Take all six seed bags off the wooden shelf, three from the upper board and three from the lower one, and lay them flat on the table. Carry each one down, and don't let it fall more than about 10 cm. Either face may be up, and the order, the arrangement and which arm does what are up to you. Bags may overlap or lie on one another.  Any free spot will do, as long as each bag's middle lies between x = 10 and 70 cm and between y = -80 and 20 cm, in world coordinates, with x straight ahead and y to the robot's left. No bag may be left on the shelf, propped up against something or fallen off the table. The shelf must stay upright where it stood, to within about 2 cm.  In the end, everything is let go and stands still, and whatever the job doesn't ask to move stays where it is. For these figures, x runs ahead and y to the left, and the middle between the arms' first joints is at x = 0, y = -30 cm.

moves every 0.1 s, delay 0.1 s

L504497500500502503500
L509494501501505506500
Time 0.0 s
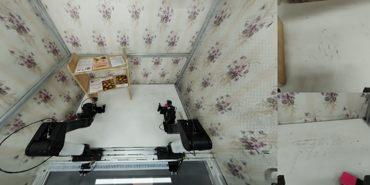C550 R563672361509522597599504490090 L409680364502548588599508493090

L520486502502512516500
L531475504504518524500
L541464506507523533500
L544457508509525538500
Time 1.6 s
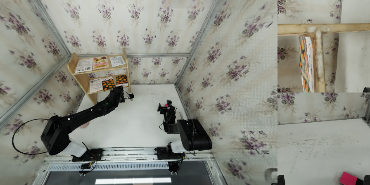C550 R563672361509522597599504490090 L467643374512539592501592461090

L497499502500498506500
L499498502501498503500
L500496503
L501496503
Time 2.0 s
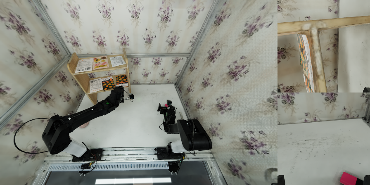C550 R563672361509522597599504490090 L466644374508540591495592460090

L501496502
L501497501
L501498500
hold
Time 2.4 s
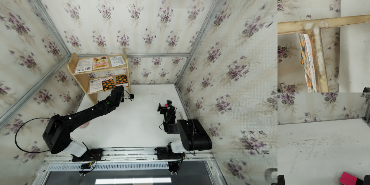C550 R563672361509522597599504490090 L466643375507539592495592461090

hold
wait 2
L499497513
L497495525
L493501542
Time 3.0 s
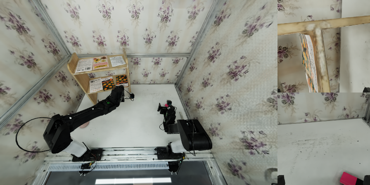C550 R563672361509522597599504490090 L466643375507539592495592462090

L487510553
L487528549
L492538541499503500500
L500547522500504499500
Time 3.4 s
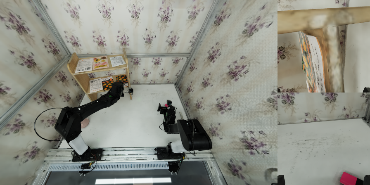C550 R563672361509522597599504490090 L462647392503540592495592461090

L504549511501504498500
L504539499502504498500
L502536492500503499500
L503536479496503501500
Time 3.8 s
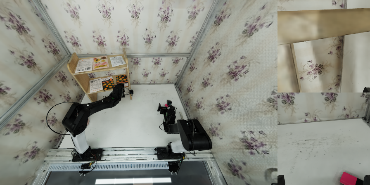C550 R563672361509522597599504490090 L462655397505534594497594466090

L504535468493503502500
L504533461491502504500
L505531457489502504500
L502521467490502504500
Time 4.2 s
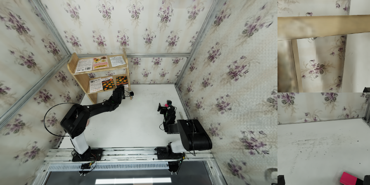C550 R563672361509522597599504490090 L464656391506529595499596471090

L497510477491501504500
L494491486495501504500
L494474491500501502500
L496457497508501501480
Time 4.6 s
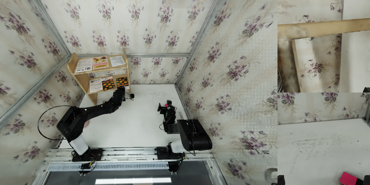C550 R563672361509522597599504490090 L465655386507533594496594467090

L498441503515500499480
L500451499520500498460
L501465494522500498460
L500478492517500498460
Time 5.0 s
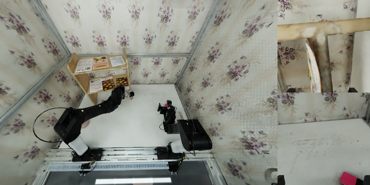C550 R563672361509522597599504490090 L465646387507523597495597477047

L498485493511500498463
L497484497508500498475
L496489497506500498495
L496495496503500499500
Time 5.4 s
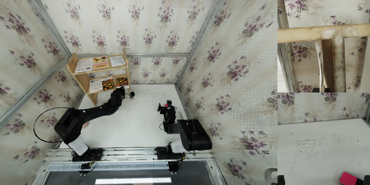C550 R563672361509522597599504490090 L466642386508512599496599488005

L496497496
L496497497
L497494498
L498493498
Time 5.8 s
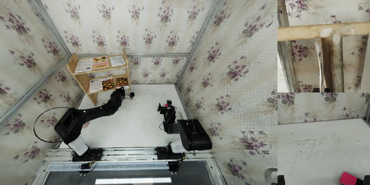C550 R563672361509522597599504490090 L466643386508512599495599489004

L499494499
L499496499
hold
hold
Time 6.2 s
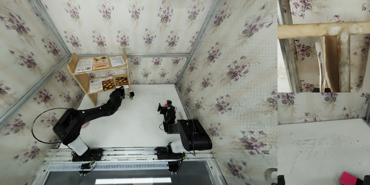C550 R563672361509522597599504490090 L466641385508510599497599490004

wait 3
L499499493
L497496487499502500497
L492487469500506500497
L489480454500510500497
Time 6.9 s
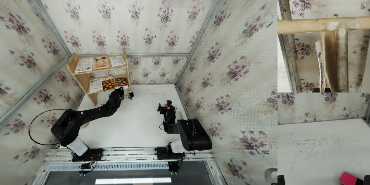C550 R563672361509522597599504490090 L464640383508510599496599490004

L490480436498515501497
L494482426496519501497
L504497423493525503497
L512512424490529505497
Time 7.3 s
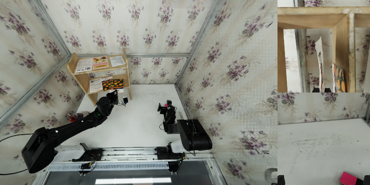C550 R563672361509522597599504490090 L458630362520507598498600494004

L521539432483532509497
L527559437478534513497
L530577442475533516497
L531588443475532518497
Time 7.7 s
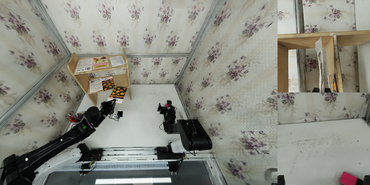C550 R563672361509522597599504490090 L460633340546516587492599487004

L530591444478530517497
L527588445482528516497
L524579449487525512497
L522569453490522509497
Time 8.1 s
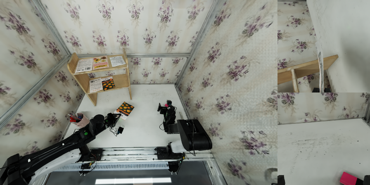C550 R563672361509522597599504490090 L467657325562538568473592473004

L519554462494518506497
L517541469496515503497
L514523480499511500497
L512513486500508499497
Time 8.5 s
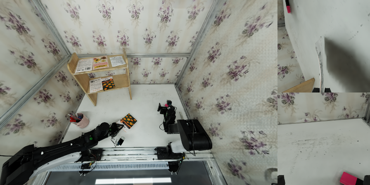C550 R563672361509522597599504490090 L471679310569552550456585471004

L510505492500506498540
L507505494500504499540
L505505496499503500540
L503506496499503501540
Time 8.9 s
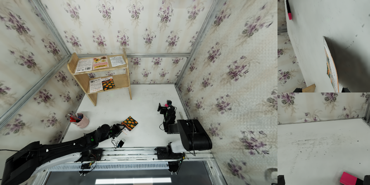C550 R563672361509522597599504490090 L473681309572550548457587474045

L503506497498503501540
L502507496498503502522
L502507496498503502505
L501506496498502501500
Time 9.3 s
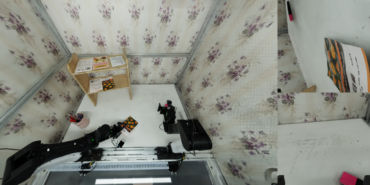C550 R563672361509522597599504490090 L474681308573550547457587474089

L501504498
L501502499
hold
hold
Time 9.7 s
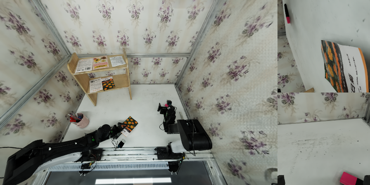C550 R563672361509522597599504490090 L474682308573551545456586474089

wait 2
L499500500500500501500
L498500499499500502500
L495502497497500504500
L492503496496500507500
L488504492494500510500
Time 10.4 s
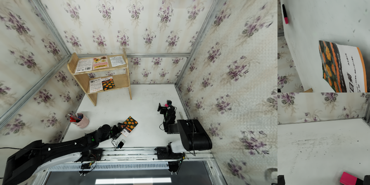C550 R563672361509522597599504490090 L473683307572553544454585473089

L485504489492500512500
L479504488491499515500
L473506489489497517500
L469500501490491516500
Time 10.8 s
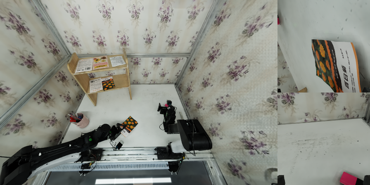C550 R563672361509522597599504490090 L470682304567561541448579468089

L465495513491486514500
L464484532494478509500
L464476544497473504500
L466468555501470500500
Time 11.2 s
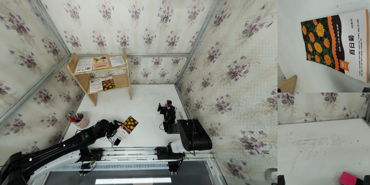C550 R563672361509522597599504490090 L462678310556569546446572456089

L467465561503468498500
L468461565507469496500
L468457568509470495500
L468453570513471494500
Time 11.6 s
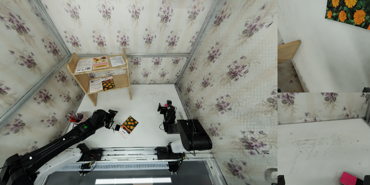C550 R563672361509522597599504490090 L453668329541567563463575444089

L470449572515472494500
L470447572518474494500
L469446572519475495500
L470449565519477496500
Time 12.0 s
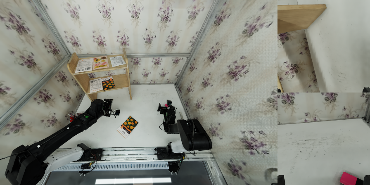C550 R563672361509522597599504490090 L445657351525557579481582447089

L473452558518480496500
L478461543514484497500
L482468531511488497500
L488477518508491498500
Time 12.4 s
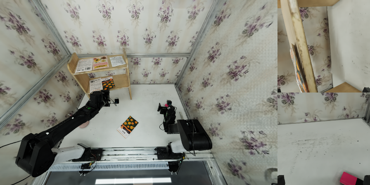C550 R563672361509522597599504490090 L438647368513545589491589456089

L491483510506494498500
L493487506504495499500
L494489505503495499500
L494490505503495499500
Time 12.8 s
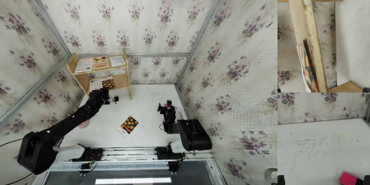C550 R563672361509522597599504490090 L437644370510541590493591459089

L494490505503496499500
L496491504502497499500
L497494503
L498497502
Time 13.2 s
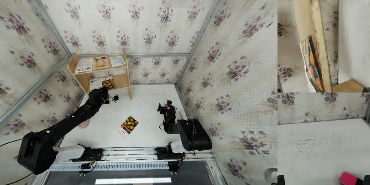C550 R563672361509522597599504490090 L436642371508539592494592461089

L498501501
L499502500
hold
hold
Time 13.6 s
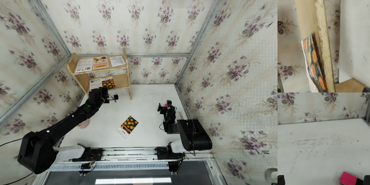C550 R563672361509522597599504490090 L436642372507539592495592461089

hold
L498500509
L496499520
L492505535
L492511544
L495525541501503500500
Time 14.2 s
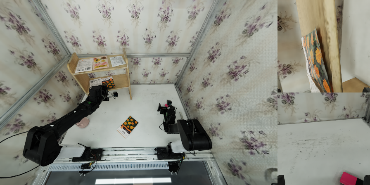C550 R563672361509522597599504490090 L432642379504540592497592460089

L499534534502504500500
L504542519503505500500
L506547509503505501500
L507541497503505501500
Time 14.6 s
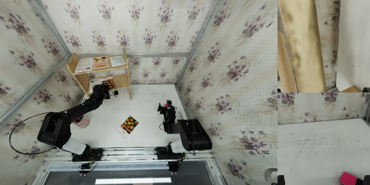C550 R563672361509522597599504490090 L430654390503540591498592460089

L508535491501504501500
L511535477496504502500
L514534466493504503500
L515532459490503504500
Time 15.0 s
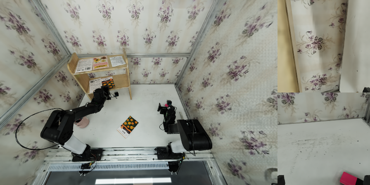C550 R563672361509522597599504490090 L431655390505530595500595470089

L515530455488503504500
L511520466489502503500
L505509476491502503500
L501490486496501503500
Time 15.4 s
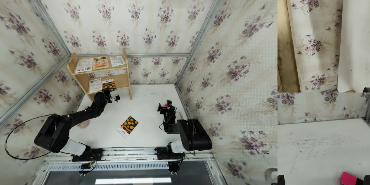C550 R563672361509522597599504490090 L435656381507531595498595469090

L501473491501501502500
L502456498509501501480
L503443503515501501480
L505459498518501501460
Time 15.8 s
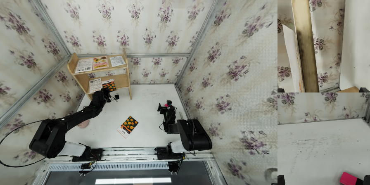C550 R563672361509522597599504490090 L434649380506530595498596470076

L506476492520501501460
L506489490516501501460
L504494491511501502463
L503489496508501502476
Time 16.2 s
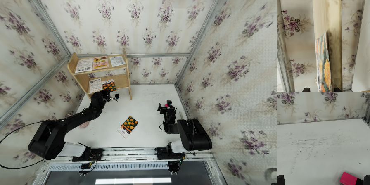C550 R563672361509522597599504490090 L435643380507516598498599484015

L503492497505501502495
L503499496
L503501496
L502502496
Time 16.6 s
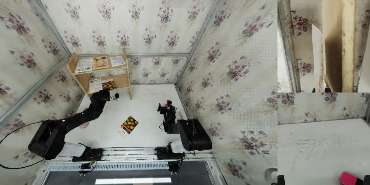C550 R563672361509522597599504490090 L436640380507511599498599489004

L501502497
L501500498
L501498499
L500497499
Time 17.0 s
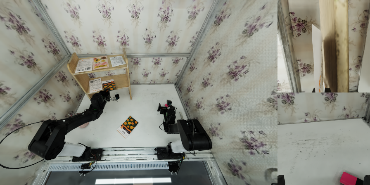C550 R563672361509522597599504490090 L436642379507511599496599489004

L499498499
L499498499
L499498499
hold
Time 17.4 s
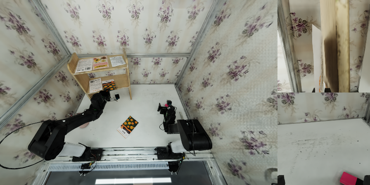C550 R563672361509522597599504490090 L436641379507511599496599489004

hold
hold
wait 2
L501498493499501500497
L502495486499503500496
